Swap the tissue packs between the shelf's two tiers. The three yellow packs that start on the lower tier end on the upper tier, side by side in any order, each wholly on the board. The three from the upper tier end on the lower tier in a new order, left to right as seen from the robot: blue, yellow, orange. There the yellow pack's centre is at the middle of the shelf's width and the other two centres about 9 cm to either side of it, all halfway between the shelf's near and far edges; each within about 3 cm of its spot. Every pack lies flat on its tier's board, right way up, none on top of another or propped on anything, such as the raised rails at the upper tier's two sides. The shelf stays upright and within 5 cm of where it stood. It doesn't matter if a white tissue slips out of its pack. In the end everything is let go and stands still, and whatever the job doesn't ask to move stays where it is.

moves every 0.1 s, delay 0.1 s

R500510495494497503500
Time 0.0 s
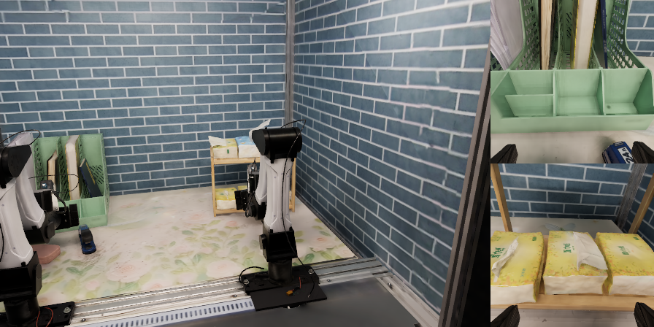C517 R505620543493520598599488510093 L348620507471522593595499530093

R500520490488495506500
R501524490485494508500
R504522493484495509500
R503520501487496507500
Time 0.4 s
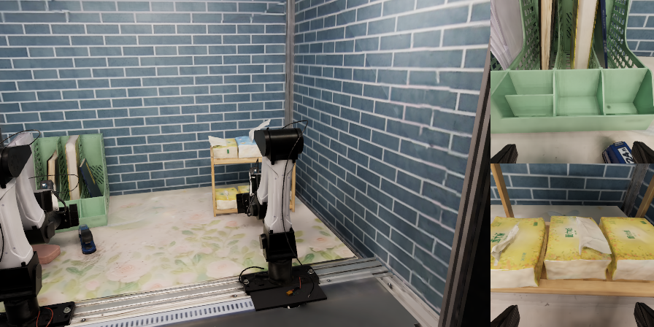C517 R505625542490528596599492513093 L348620507471522593595499530093

R501516508490497505500
R498507511495497503500
R497502513498498502500
R497498513
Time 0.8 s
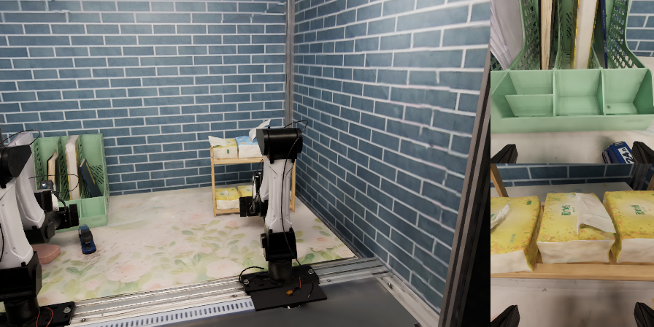C517 R507631542487539591599499515093 L348620507471522593595499530093

R497496515
R498495515502500501500
R498495512
R498496512
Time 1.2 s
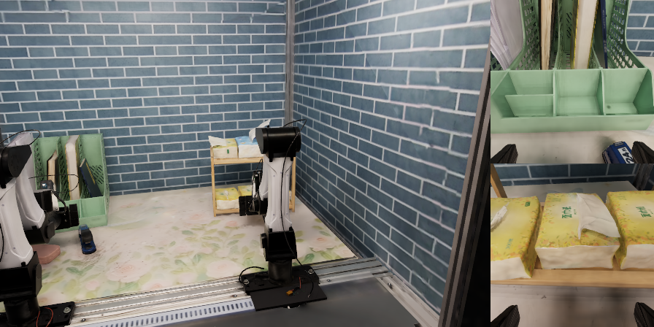C517 R507631545486540591599499516093 L348620507471522593595499530093

R498494513
R498493514
R498491511503501501500
R499490509503501501500
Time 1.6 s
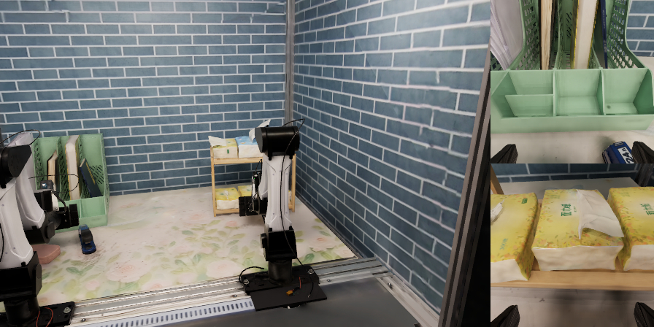C517 R506633546486541590599499516093 L348620507471522593595499530093

R500491508503501501500
R500491507503501501500
R500492506503501501500
R500492506503501501500
R500493506
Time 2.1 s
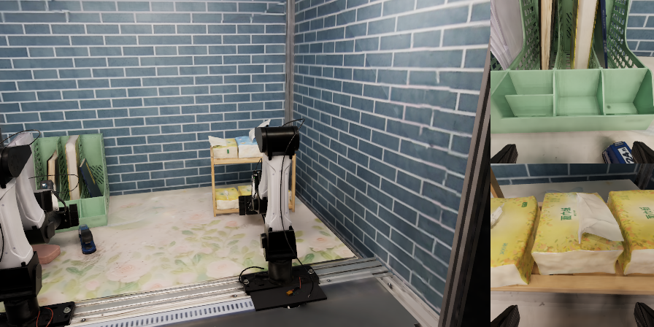C517 R506632547486541590599499516093 L348620507471522593595499530093

R500494504
R500497503
R500498501
hold
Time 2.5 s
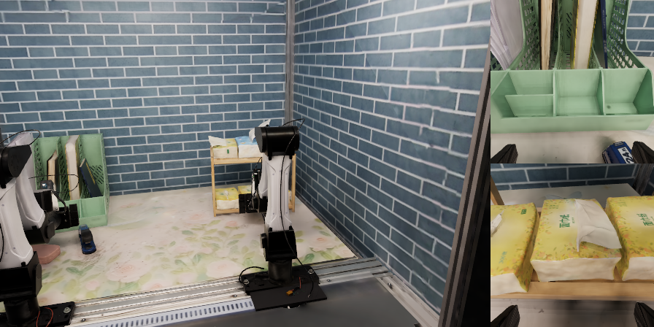C517 R506631548487539591599500515093 L348620507471522593595499530093

hold
hold
hold
hold
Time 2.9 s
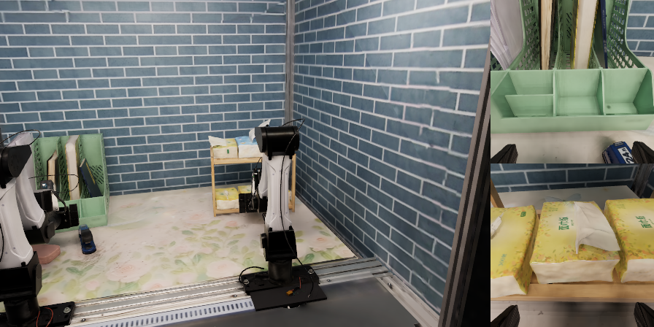C517 R506630549487538591599499514093 L348620507471522593595499530093

hold
R498503508500499500500
R497505516500498499500
R496507524
R496506526
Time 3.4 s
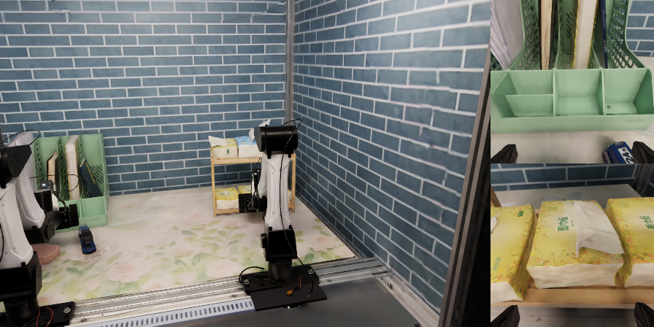C517 R506632551487539591599499514093 L348620507471522593595499530093

R497505524
R497505520
R497505518
R497505517500499499500
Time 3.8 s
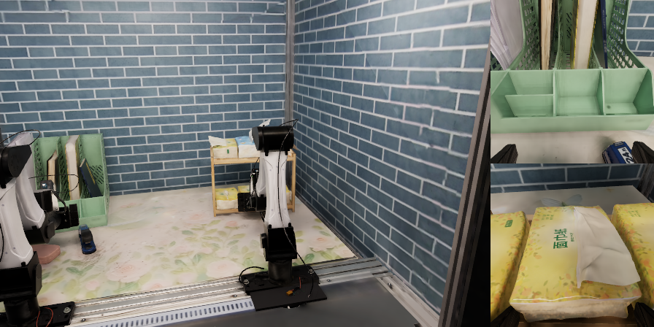C517 R505634559487539591599500514093 L348620507471522593595499530093

R497505515
R497504513
R498503507
R499501502499499500500
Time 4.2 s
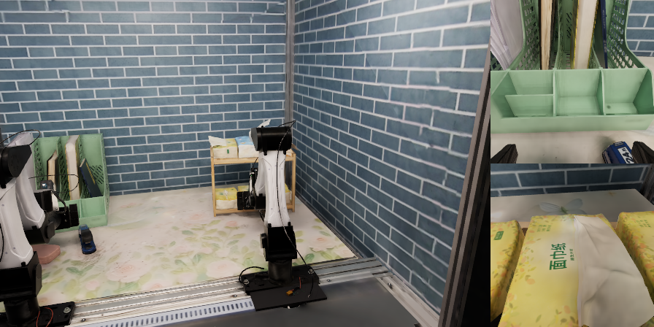C517 R504635565487538592599500514093 L348620507471522593595499530093

R500501499499499500461
R500501499499499500461
R500502499499499500475
R500502499499499500478
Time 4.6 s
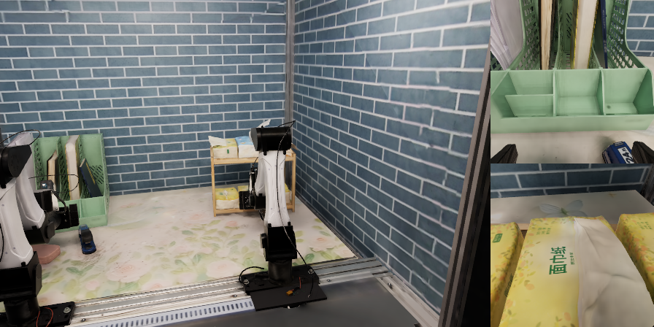C517 R504635565487537592599500514076 L348620507471522593595499530093

R500491497503499500478
R500481496508499500478
R501485495507499500490
R501488495506500501490
R501488497505500501490
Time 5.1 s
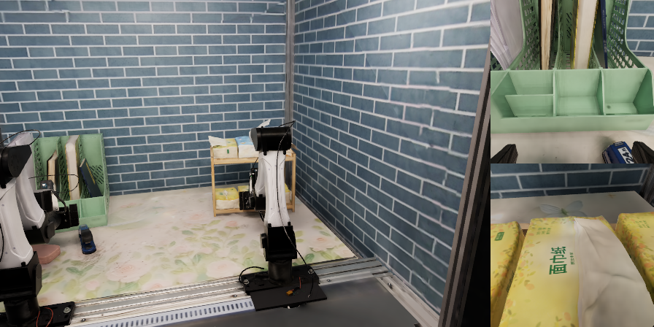C517 R504635565487536592599500514076 L348620507471522593595499530093

R501489498505500500490
R500490498504499500490
R500491498503499500490
R500492498503499500490
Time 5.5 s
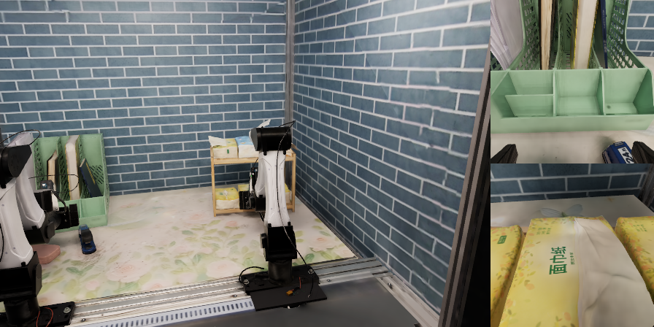C517 R504634565487534593599499514076 L348620507471522593595499530093

R500492498503499500490
R501492498
R500492499
R500493500
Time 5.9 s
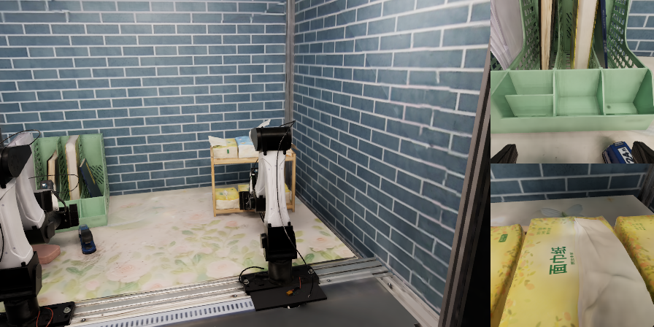C517 R504634564487534593599499514076 L348620507471522593595499530093

R499494501
R499498500
hold
hold
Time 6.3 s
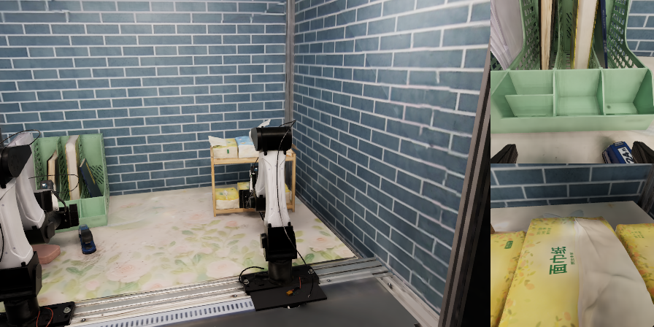C517 R504632564486532594599499515076 L348620507471522593595499530093

hold
R504498491500504500490
R507495482500507500490
R510495471498508500490
R509495466497508500490
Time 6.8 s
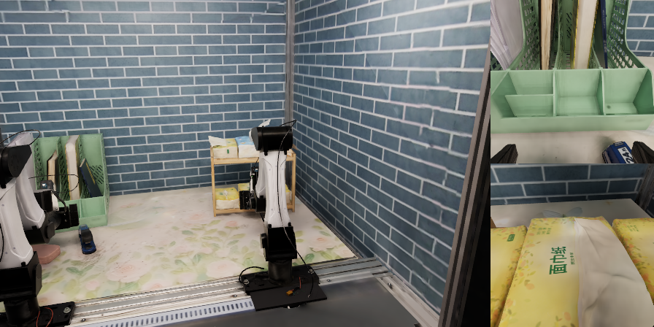C517 R505632561487532594599499515076 L348620507471522593595499530093

R508500461495506500490
R509509457491505499490
R508514460489504499490
R509516460488504499490
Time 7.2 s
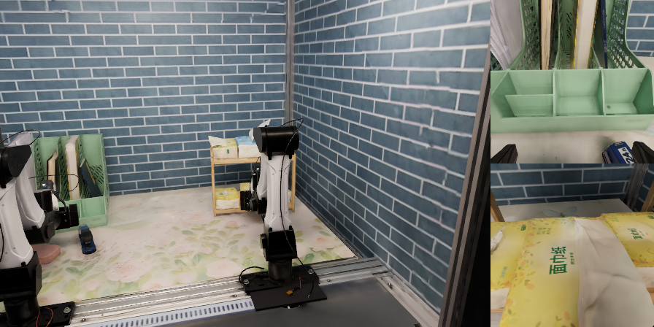C517 R506627549490532594599498511077 L348620507471522593595499530093

R509517458487504499490
R509520460486504499490
R507518458487505498490
R506517456487507498490
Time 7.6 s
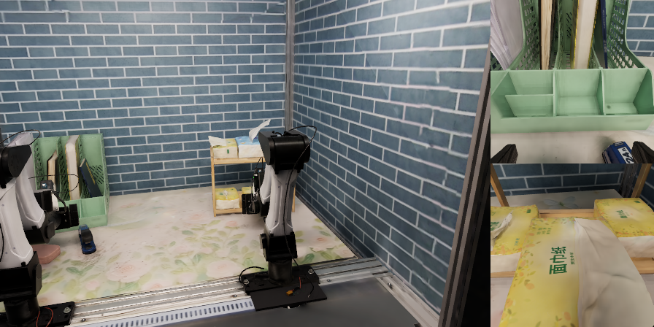C517 R508626536491536593600498510077 L348620507471522593595499530093

R505519465488506498490
R496515471491506499490
R486515475493506499490
R486515477494506499490
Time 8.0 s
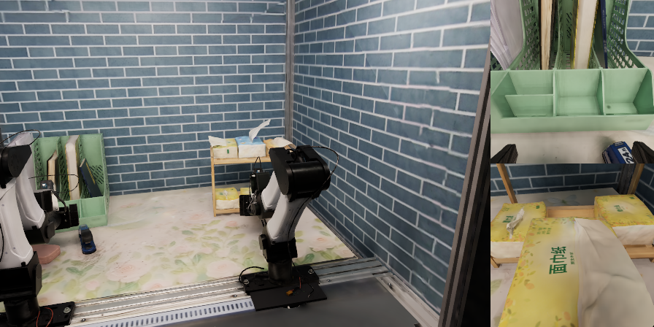C517 R507623528492536593600499509077 L348620507471522593595499530093

R485509486497506500490
R483509494498507500490
R474509497498505500490
R477502501501505501490
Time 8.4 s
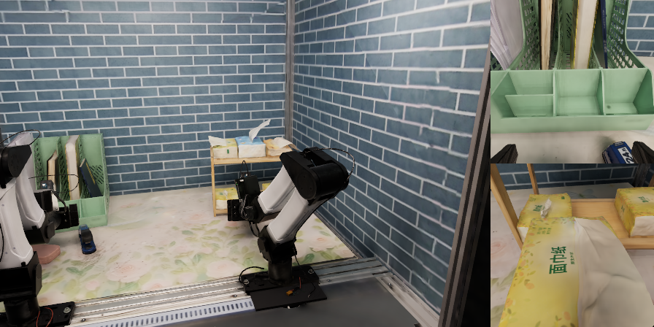C517 R496624521488537592599500513077 L348620507471522593595499530093

R476494506504505502490
R471488509506504504490
R462492507505502504490
R469494506504502504490
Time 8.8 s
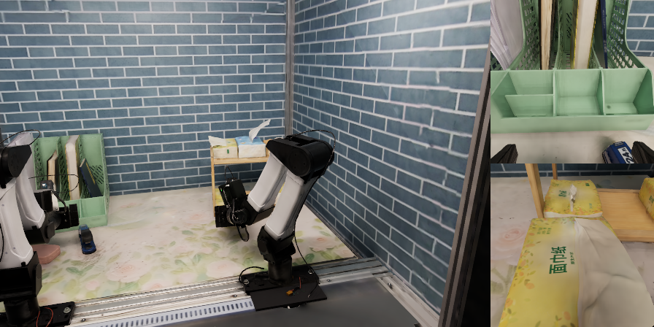C517 R484629519485540590598497518077 L348620507471522593595499530093

R470496506504502503490
R468498506504502502490
R460502505503501501490
R470501504502502501490
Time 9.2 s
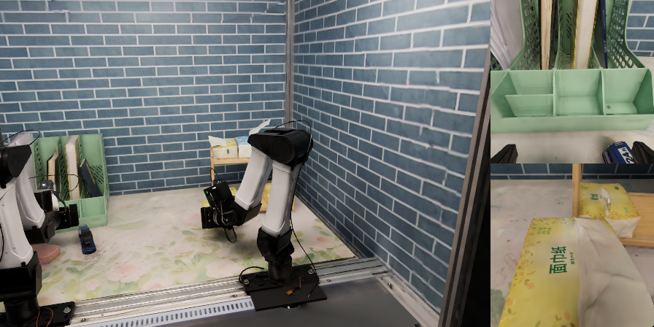C517 R474630519481539590598498522077 L348620507471522593595499530093

R474503504503502502490
R477506504503503502490
R475510504502502501490
R482506504502502501490
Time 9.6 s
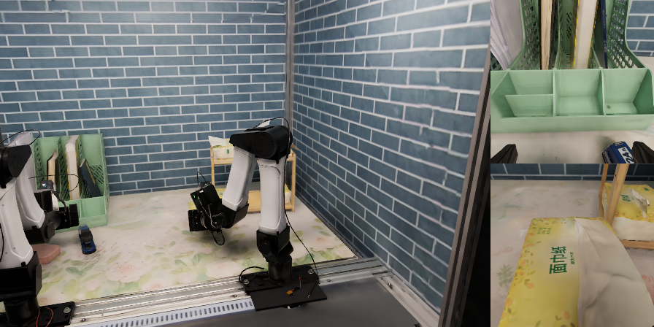C517 R463632519476538590596498527077 L348620507471522593595499530093

R488505504502503502490
R492509503502503502490
R492513502
R493512501501502500490
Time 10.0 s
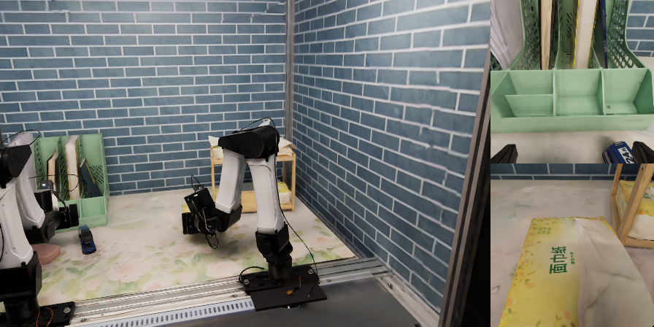C517 R458635519474536589596499528077 L348620507471522593595499530093

R495508502
R498508502500502500490
R500511502
R501513501499502498490
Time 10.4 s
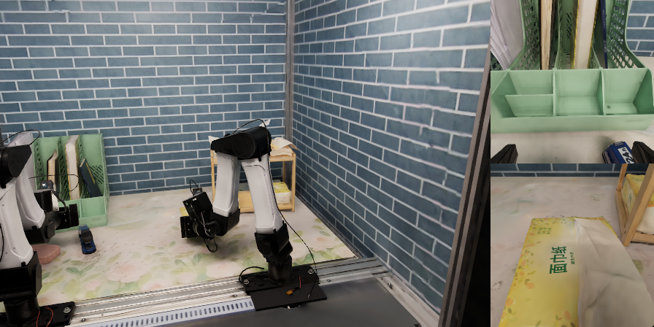C517 R457637519473536589596500529077 L348620507471522593595499530093

R501514500499502497490
R501512500499502497490
R501509501499502497490
R501508501499502498490
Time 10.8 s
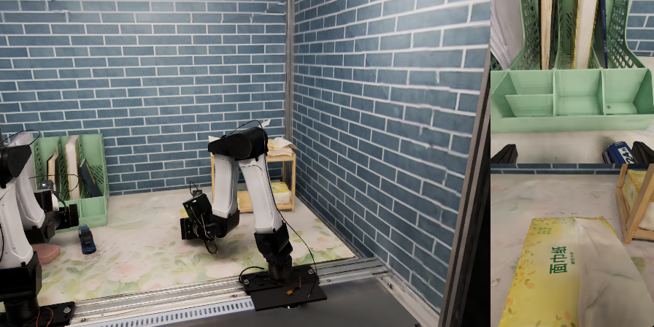C517 R457638519473536589596499529077 L348620507471522593595499530093

R501508500499502498490
R501508500499502498490
R501506501499502498490
R501503501
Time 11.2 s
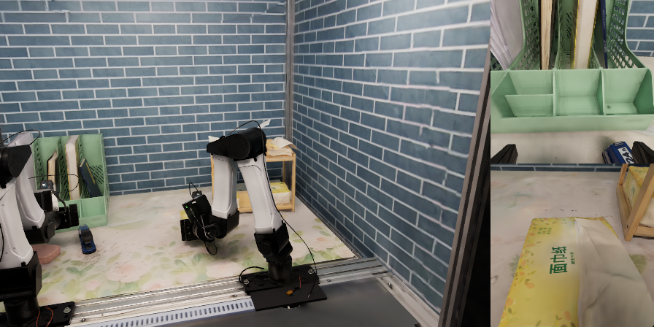C517 R456640519473537589596499529076 L348620507471522593595499530093

R502502501
R503503500
R503504499
R502503499
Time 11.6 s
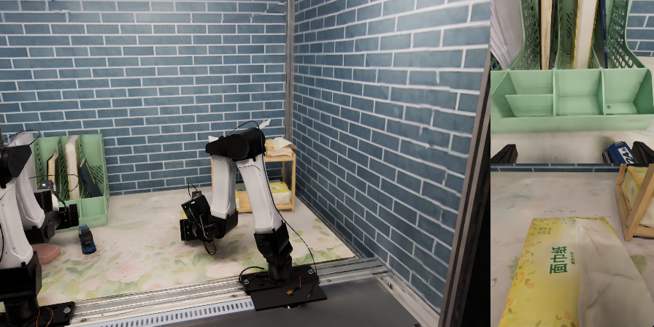C517 R456639519475537589596499528076 L348620507471522593595499530093

R501502499
hold
hold
hold
